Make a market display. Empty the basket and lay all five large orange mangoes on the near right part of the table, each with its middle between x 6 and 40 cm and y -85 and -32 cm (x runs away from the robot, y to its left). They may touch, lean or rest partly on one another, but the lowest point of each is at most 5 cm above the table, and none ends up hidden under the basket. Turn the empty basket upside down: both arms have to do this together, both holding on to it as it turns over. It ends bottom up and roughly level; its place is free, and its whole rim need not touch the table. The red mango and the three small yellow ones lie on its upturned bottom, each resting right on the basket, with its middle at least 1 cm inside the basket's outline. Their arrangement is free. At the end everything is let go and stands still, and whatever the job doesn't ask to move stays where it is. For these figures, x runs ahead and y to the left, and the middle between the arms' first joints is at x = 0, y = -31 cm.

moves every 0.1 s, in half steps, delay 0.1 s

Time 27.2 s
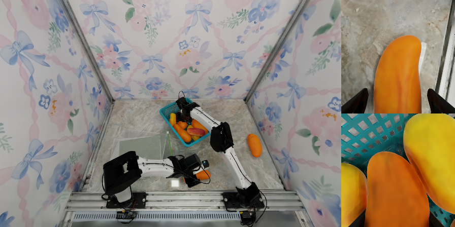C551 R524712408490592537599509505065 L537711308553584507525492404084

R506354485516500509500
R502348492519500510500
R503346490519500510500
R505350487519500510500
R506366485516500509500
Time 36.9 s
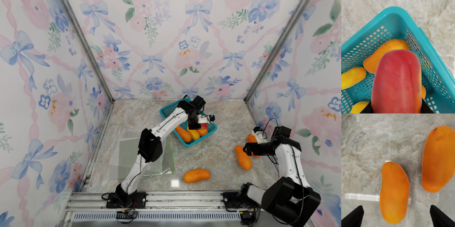C551 R618687338492592539600506506091 L543682374538591518501519402040

R442440532500494496500 L403436545504474497500
R439458537500500496500 L401466535496474503500
R444468545501504494500 L404464530495476504500
R447474551502506492495 L410452531500478500500
R451472562506508489495 L409448533504478497500
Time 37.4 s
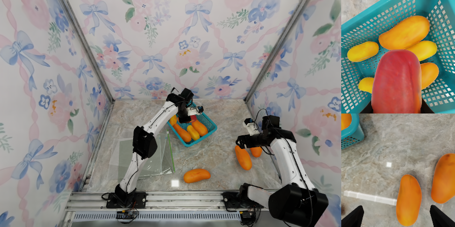C551 R605678345490591539598504517090 L526679384533592521517517403040

R451472569510508490491 L409454535501478498500
R452472572512510491491 L408452532500476500500
R453474575512508491491 L409448533503476499500
R452474576515508490491 L411454534504478497500
R448474579515506490491 L409470533501478498500
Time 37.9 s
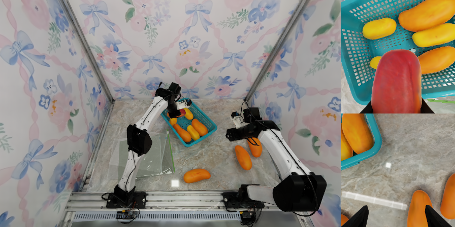C551 R592678356491592539598500521076 L510676392528593524531515406040

R445476577516506491491 L408472532503478499500
R447474578516506491491 L409472533504478497500
R447476578516506491493 L412470532506478497500
R446474580516506491500 L412470532509478496500
R444474579516504491500 L416468534512478495500
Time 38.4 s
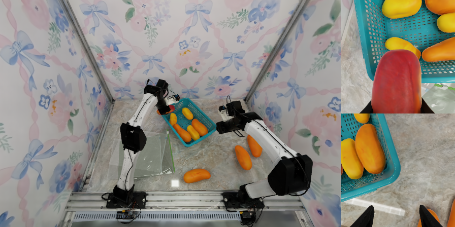C551 R579678368494591542597495525062 L493677399524594526544514411040

R442476578515504492500 L416456538516478495500
R442478578515504492500 L415444543522478494500
R441478575515504492500 L415440543522478494500
R439480574515502492500 L414442542519476494500
R439480574515502492500 L414444542518476496500
